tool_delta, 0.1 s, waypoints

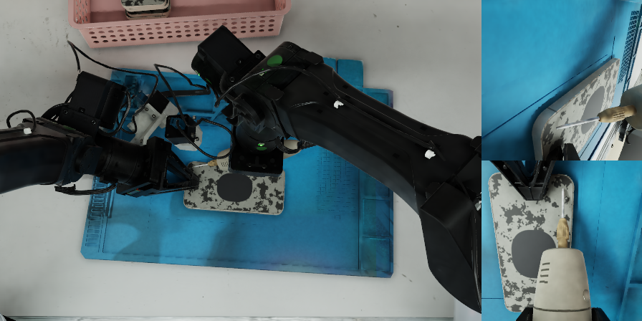R 14 784 274, -11 99 2, 6 -1 100, 35. L -73 838 253, 80 60 -7, 60 -80 -5, 0. Camera 859, 0 95 32, 100 0 0

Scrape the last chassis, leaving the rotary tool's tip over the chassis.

R473496509502498500465 L500496501503501498500
